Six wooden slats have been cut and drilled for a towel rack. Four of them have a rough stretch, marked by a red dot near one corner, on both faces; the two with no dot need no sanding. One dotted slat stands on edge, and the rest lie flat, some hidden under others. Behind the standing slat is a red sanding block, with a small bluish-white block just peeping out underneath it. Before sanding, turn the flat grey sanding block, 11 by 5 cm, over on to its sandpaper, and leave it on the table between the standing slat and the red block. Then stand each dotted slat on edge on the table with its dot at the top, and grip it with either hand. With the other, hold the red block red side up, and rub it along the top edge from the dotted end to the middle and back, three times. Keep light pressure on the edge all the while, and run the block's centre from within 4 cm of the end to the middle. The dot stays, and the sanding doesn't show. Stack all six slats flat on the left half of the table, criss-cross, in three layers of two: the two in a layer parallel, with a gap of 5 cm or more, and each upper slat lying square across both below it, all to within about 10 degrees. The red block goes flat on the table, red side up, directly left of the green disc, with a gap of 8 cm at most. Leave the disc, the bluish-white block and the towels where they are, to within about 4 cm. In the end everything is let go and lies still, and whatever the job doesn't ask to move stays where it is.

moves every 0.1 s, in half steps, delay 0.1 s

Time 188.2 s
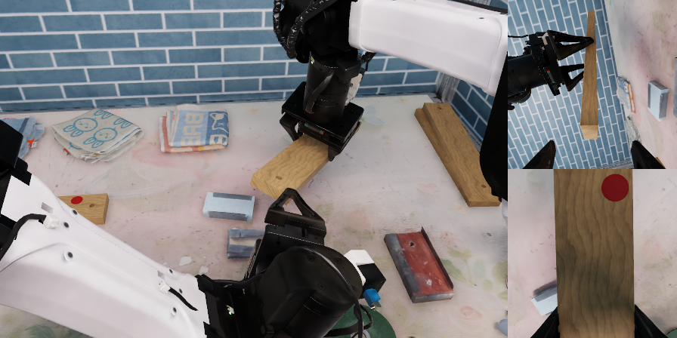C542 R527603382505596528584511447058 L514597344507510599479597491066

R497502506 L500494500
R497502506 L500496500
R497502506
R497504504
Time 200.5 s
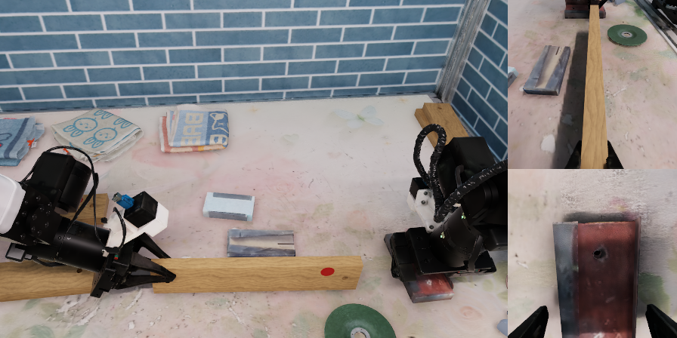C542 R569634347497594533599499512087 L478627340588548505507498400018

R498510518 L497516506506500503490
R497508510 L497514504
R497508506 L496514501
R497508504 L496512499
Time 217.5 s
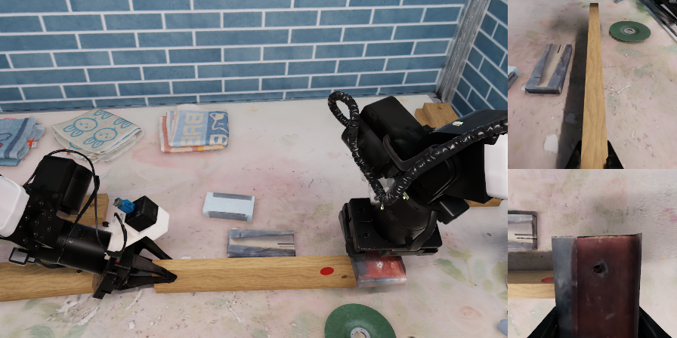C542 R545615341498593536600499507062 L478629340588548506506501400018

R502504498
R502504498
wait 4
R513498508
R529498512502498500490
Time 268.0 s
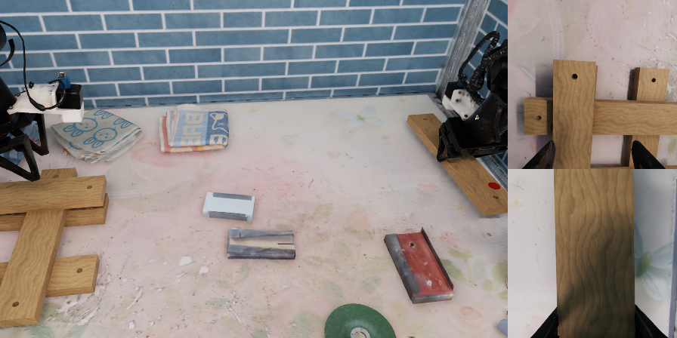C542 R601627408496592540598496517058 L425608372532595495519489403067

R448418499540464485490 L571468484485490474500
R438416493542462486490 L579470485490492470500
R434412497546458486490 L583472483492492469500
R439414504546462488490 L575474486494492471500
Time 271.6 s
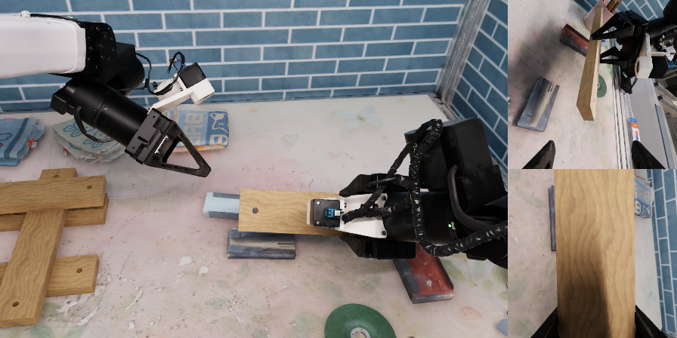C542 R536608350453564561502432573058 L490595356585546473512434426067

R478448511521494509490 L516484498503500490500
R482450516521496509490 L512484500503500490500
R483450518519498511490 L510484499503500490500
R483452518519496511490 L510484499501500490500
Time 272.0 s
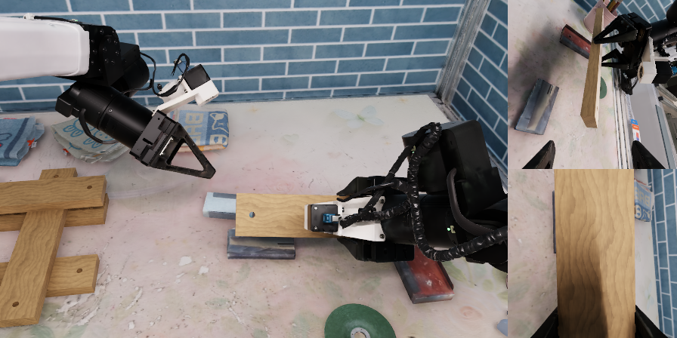C542 R535607349453564561500431572058 L491595356585546473512434426067

R483452518519496511490 L510484497501500490500
R484452516519496511490 L508486497501500492500
R484456516517498510490 L506490497
R486464514513498508490 L504494499
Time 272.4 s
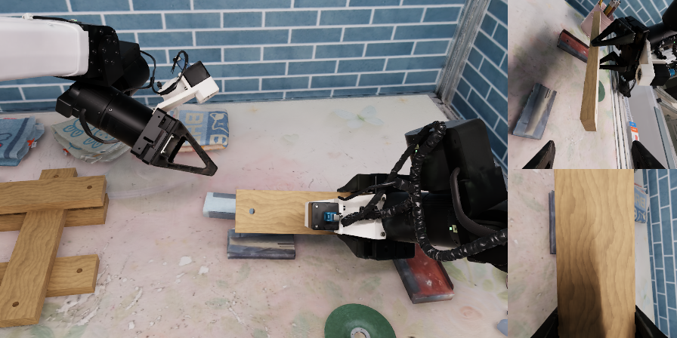C542 R535605350452561563500429570058 L492594356586543474510434426067

R488474512509498505490
R495482509505500505490
R495486507
R497490506
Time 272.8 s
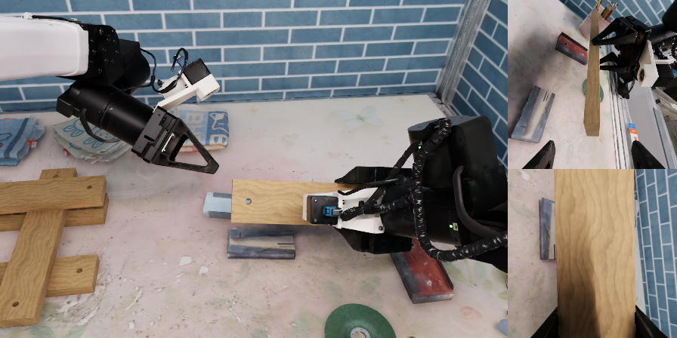C542 R534603351450557565501426567058 L493593356587542474509434425067

R498494502
hold
hold
hold
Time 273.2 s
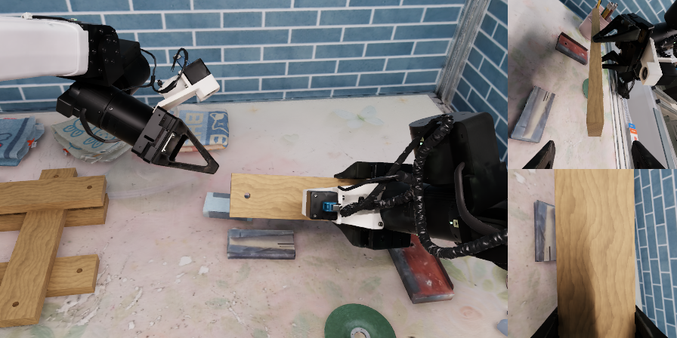C542 R533601352449556566502425566058 L493593356587542474509434425067

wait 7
L508504497
L517508496
L535512493502502500500
L543510494
L536506499506500499500
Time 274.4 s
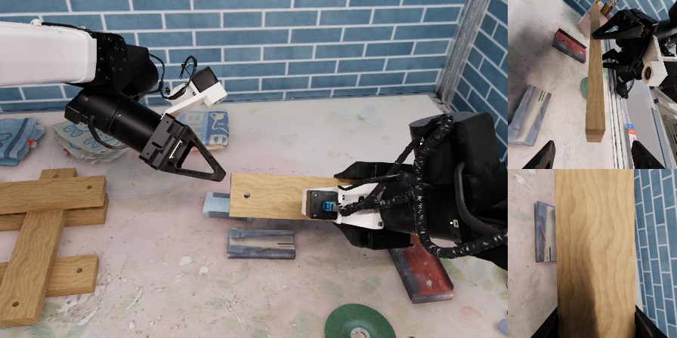C542 R533601352449556565503425566058 L496595353586542472509432427067

L530504504506498499500
L525504508506498499500
L523506507506498499500
L519506507506496501500
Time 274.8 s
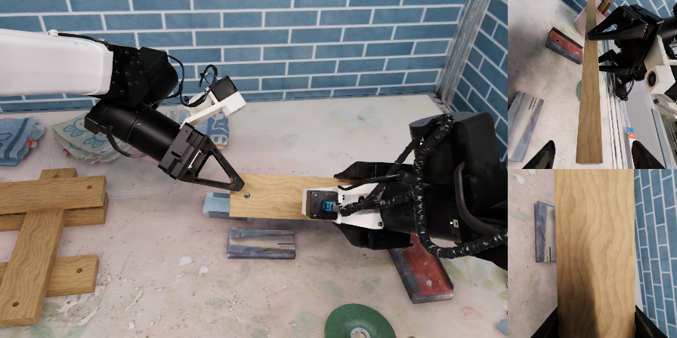C542 R533601352449556565503425566058 L501597351586542471508432427067

L518504504506498501500
L517502506508498501500
L517502508508498499500
L517504506508498499500
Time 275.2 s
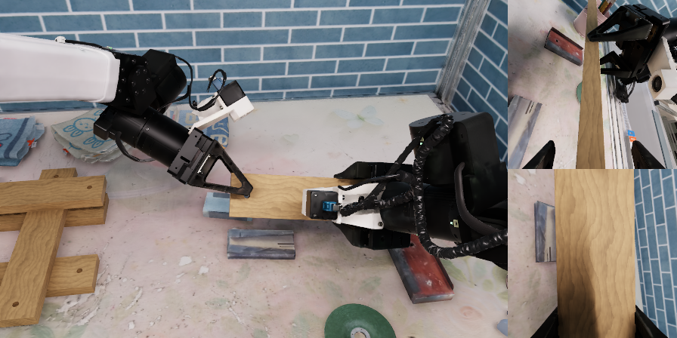C542 R533601352449556565502425566058 L504598351586541471508432427067

L513504508506496501500
L509500509508496501500
L504496513508496501500
L500496512508498499500
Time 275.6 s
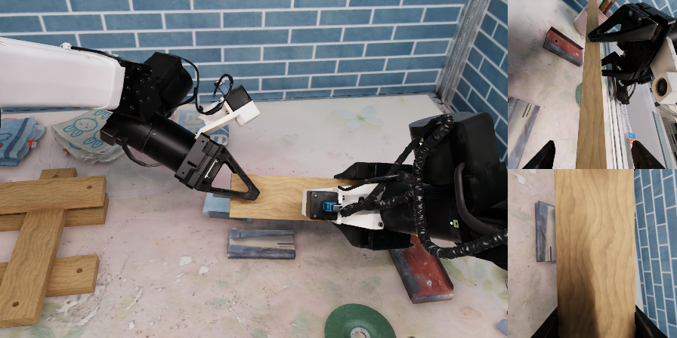C542 R533601352449556565502425566058 L506599350586541471508432427067

L500496512508498501500
L501498510508498501500
L501496510506498501500
L501496508
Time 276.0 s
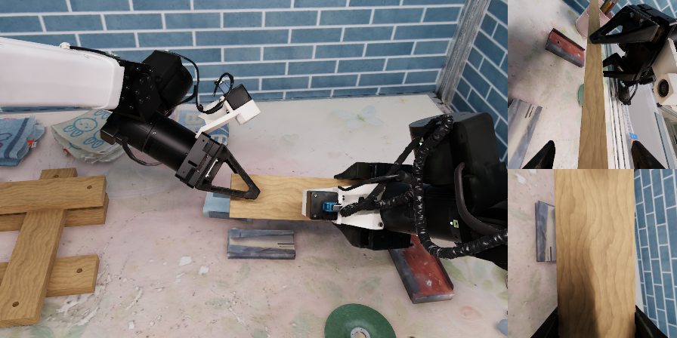C542 R533601352449556565502425566058 L506599351586542472509433427067

L499496506
L499498504
L502496502
L502496500
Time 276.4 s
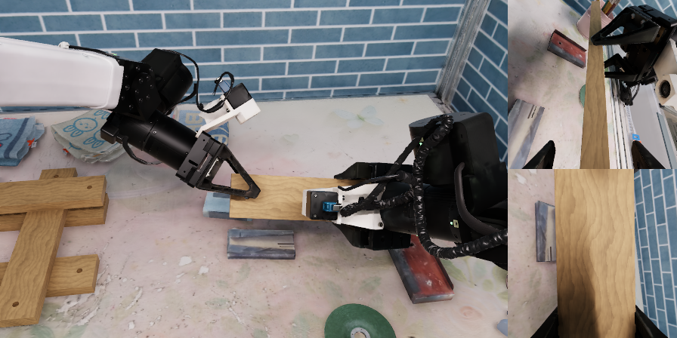C542 R533601352449556565502425566058 L506599351586543473509434426067

hold
L500496502
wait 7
L500500500500502500460
L500500500500502500460
L500502498500502500460
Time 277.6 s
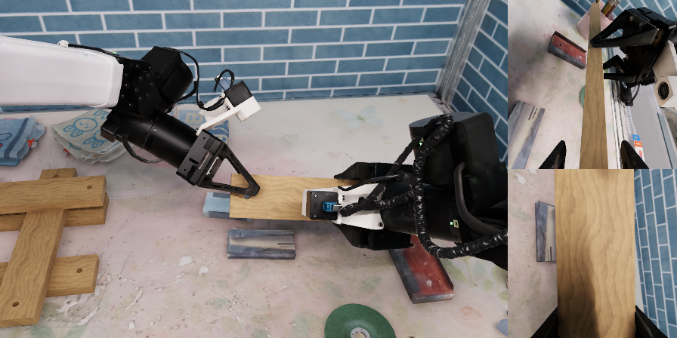C542 R533601352449556565502425566058 L506598352586543473509434425038

L499506496498500500472
L499506494498502500482
L501506496500502498482
L501506496500502498482
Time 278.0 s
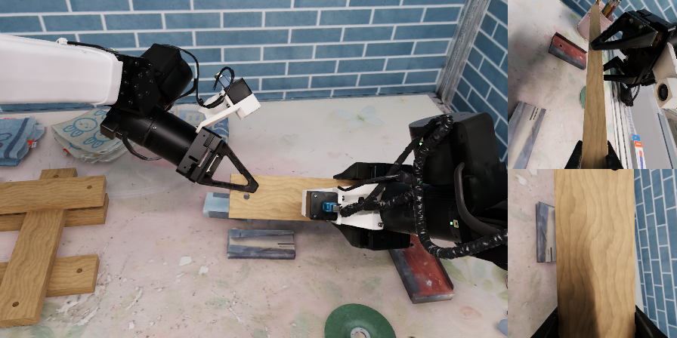C542 R533601351449556565502425566058 L506598352586543473510434425018

R502502502500500498530 L501506496
R502502502500500498530 L498506498
R502502502500500498526 L500506498
R505510497 L504492501
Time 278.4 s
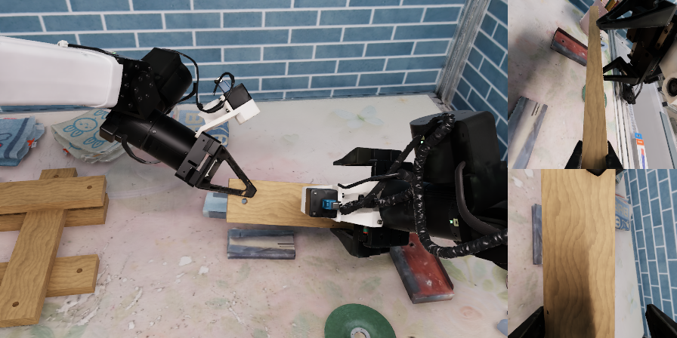C542 R533600352448555566503424565087 L505600352585545474511435425018

R505510497 L504492501
R505510497 L504492501
R505510497 L504492501
R505508497 L504492499
R512500488 L504492501
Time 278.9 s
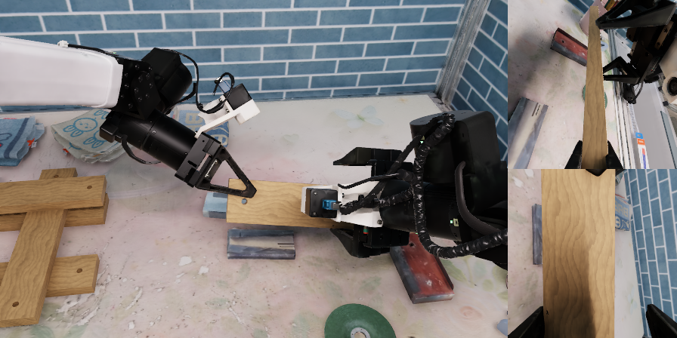C542 R533600352448555566503424565087 L505600352585545474511435424018

R521490477 L504492499
R538472463494504499500 L498494500503500494490
R549460454492508501500 L490496501509500495490
R549466456488508500500 L486500500513500496490
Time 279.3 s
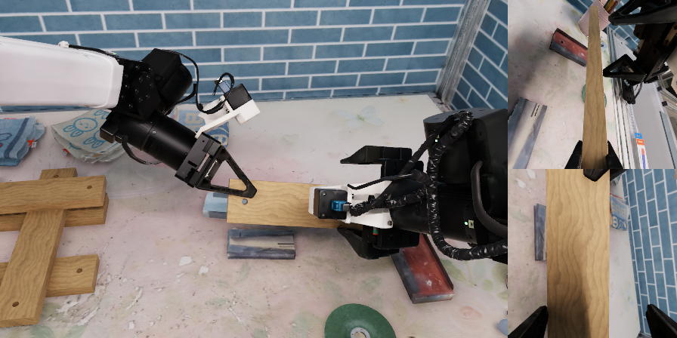C542 R535596349448553567503423563087 L505600351586544473510435425018

R554474463477516503500 L475500492523500497490
R558484472467522503500 L461500490533498497490
R551492479467522505500 L460490494535498495490
R553488481466526509500 L458484496545498494490
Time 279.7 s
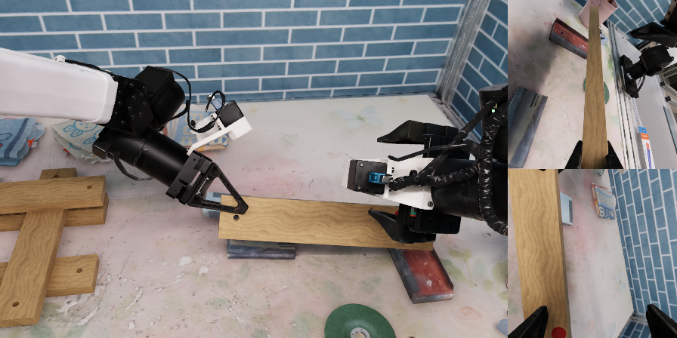C542 R544585347454553571511424564087 L502605348585545473509437423018

R555484481464528513500 L458486496553500495490
R547488482466524511500 L462492495549500499490
R542492486466528515500 L456498496552498501490
R540510485461532517500 L450504499559498500490
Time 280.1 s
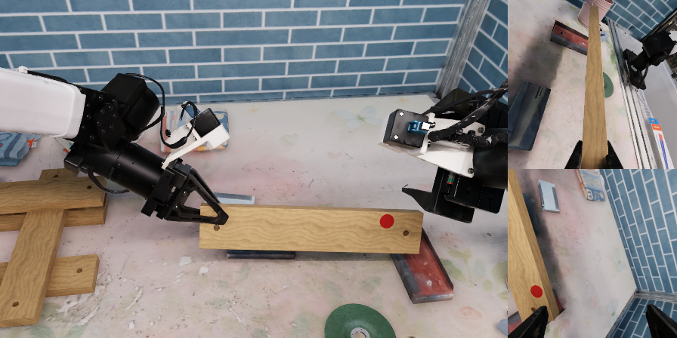C542 R553576347462556574525429566087 L496605345587545480506450414018

R538536487457540520500 L436510495563496501490
R532550488458544522500 L434510497566496501490
R526564489458546522500 L436512499568498501490
R527570494459550520500 L439516500568498501490
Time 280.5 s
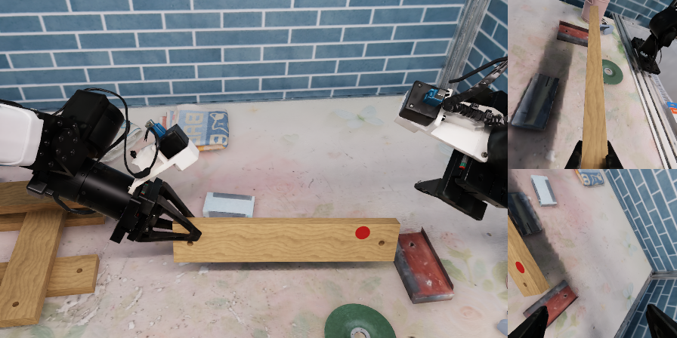C542 R557577347469563571542442570087 L487608341588547491506470405018

R529576496459552520500 L451534505558498502490
R529578496461554519500 L462554509548498505490
R529582494461554519500 L478554515536498505490
R529582492461556519500 L487550520525498506490
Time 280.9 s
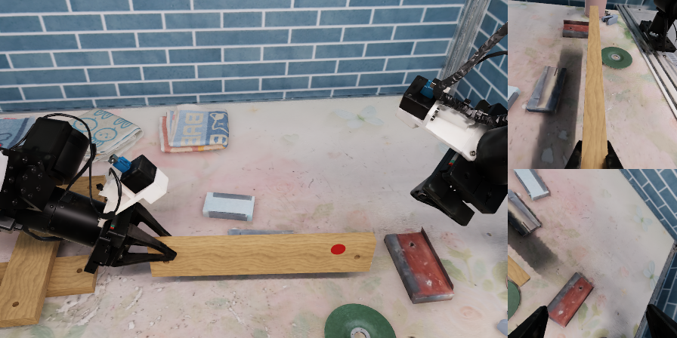C542 R560584348478571567562457566087 L479614338589546500505491401018

R529580492461556519500 L492532525520496505490
R530580490461556519500 L493518523513494506490
R530580490461554519500 L493508519511494506490
R532580488461556517500 L492506517507494505490
